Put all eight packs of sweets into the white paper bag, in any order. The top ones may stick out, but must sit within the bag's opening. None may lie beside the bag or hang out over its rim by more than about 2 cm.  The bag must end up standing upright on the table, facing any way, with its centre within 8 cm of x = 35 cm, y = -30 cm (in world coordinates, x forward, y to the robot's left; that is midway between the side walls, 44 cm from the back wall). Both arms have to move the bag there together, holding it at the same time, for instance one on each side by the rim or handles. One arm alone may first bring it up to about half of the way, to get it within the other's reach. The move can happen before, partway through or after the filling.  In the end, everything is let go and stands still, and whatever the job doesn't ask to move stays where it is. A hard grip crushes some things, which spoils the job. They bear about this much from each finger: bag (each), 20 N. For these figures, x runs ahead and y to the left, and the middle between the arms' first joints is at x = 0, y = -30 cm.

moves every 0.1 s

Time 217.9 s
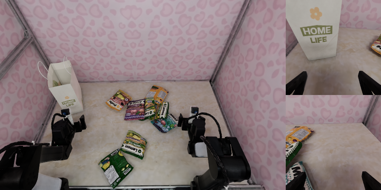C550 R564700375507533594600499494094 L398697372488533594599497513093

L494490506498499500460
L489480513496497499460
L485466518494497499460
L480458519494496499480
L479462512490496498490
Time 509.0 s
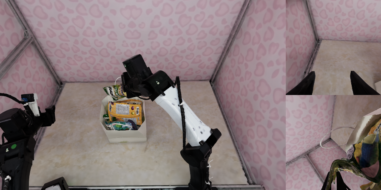C550 R475630370452563562512574434009 L388647353492535593600499509064

R496499489493501502500
R497503485490500502500
R501511482488498500500
R502521483486497498500
R503525486486497497500
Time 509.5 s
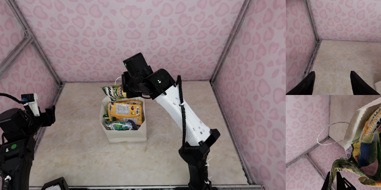C550 R474629367450565557509569429009 L388647353492535593600499509064

R504527489486497497500
R505531491486498496500
R506536492486498494500
R505538491486498493500
R506538490486498492500
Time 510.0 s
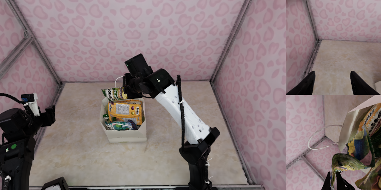C550 R475634368449569552509564424009 L388647353492535593600499509064

R506535489486499492500
R505532489487499493500
R503527490489499494500
R503530491488499494500
R503532491488499493500
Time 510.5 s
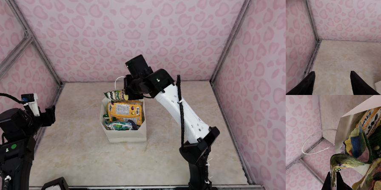C550 R476636368450571549509561421008 L388647353492535593600499509064

R503535491487499493500
R503537491487499492500
R503536490487498492500
R503535489487498492500
R503534488487498492500
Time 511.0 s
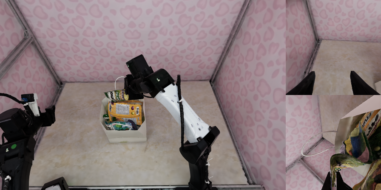C550 R476637368449571549509560421008 L388647353492535593600499509064

R503534488487498492500
R503534488488498491500
R503534488488498491500
R503534489488498491500
R504532490489499492500
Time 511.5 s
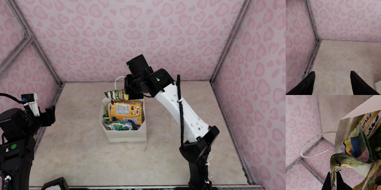C550 R476638369449572548509560420008 L388647353492535593600499509064

R505530489489499492500
R505526489490499492500
R506510488494499496500
R506509487494499496500
R506509487494499496500
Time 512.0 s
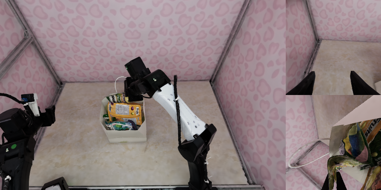C550 R476643369452575545511556418009 L388647353492535593600499509064

R506508488494499496500
R506508488494499496500
R505501489498500496500
R504493490503500496500
R504486490506501496500
R504479491510501496500
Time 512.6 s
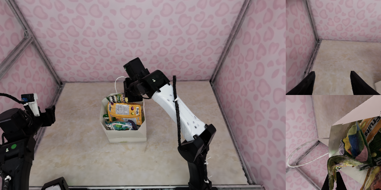C550 R475643369454576546512557419009 L388647353492535593600499509064

R504472492512501497500
R504465492514501499500
R505458493515501501500
R505452494517500502500
R506447493518500504500
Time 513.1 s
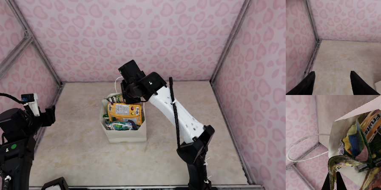C550 R474643367459576551516561422009 L388647353492535593600499509064

R505441492520500505500
R506442488518500507500
R507442485516500508500
R508445484514500509500
R507448488513500509500
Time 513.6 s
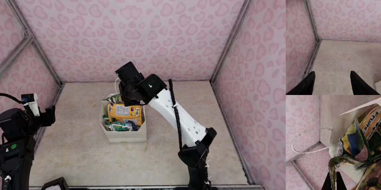C550 R474639363460574554519565426009 L388647353492535593600499509064

R507453489512501509500
R506457489511501509500
R505458487510500509500
R505458486510500509500
R505458486509500509500
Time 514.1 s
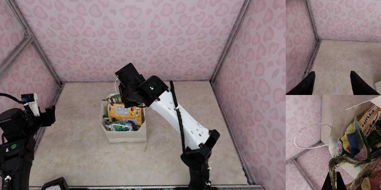C550 R474638361460573556519566427009 L388647353492535593600499509064

R505459488509500509500
R505460490509500509500
R506460492509500509500
R506460493509501509500
R505461493509501509500
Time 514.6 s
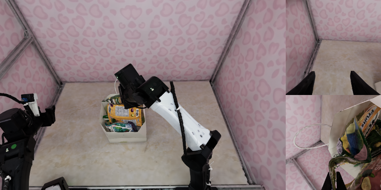C550 R474637360459572556519566428009 L388647353492535593600499509064

R505461493509501509500
R505463495508500509500
R504470499507501507500
R501481505505501505500
R498489507504501504500
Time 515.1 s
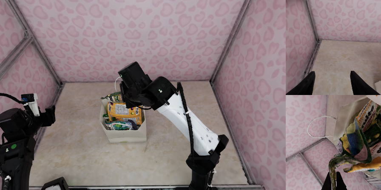C550 R475629356455567559516571431009 L388647353492535593600499509064

R498495507503501502500
R498497506
R499499504
R500500503
R500501502
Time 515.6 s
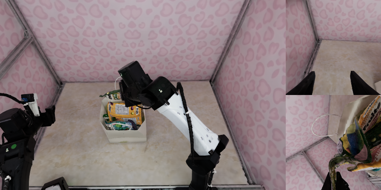C550 R474627357453565560514573433009 L388647353492535593600499509064

R500502502
R500502501
R500502501
R500502501
R500502500
R500502500
R500502500
R500502500
R500502500
R500502500
R503505500494499502500
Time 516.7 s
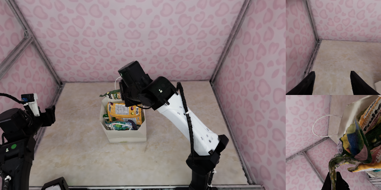C550 R475627357454564561514573433009 L388647353492535593600499509064

R506508500488498503500
R508510498483496505500
R507512495480495506500
R503517490480494504500
R500520487482495503500
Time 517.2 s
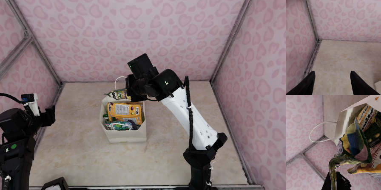C550 R479628360450570551511564424009 L388647353492535593600499509064

R498521486484496501500
R498521487485497501500
R498519488487497500500
R498522488487497499500
R497525489487497498500
